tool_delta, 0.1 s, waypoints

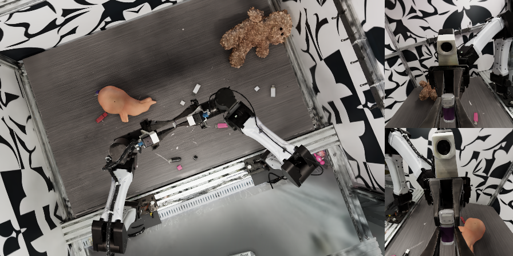R -54 1078 75, -93 5 -37, -37 -20 91, 16. L -72 1061 63, 93 -10 36, 38 25 -89, 17. Camera 1389, 0 100 5, 100 0 0

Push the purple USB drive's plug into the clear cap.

R488501499500498504492 L485499501500496492493
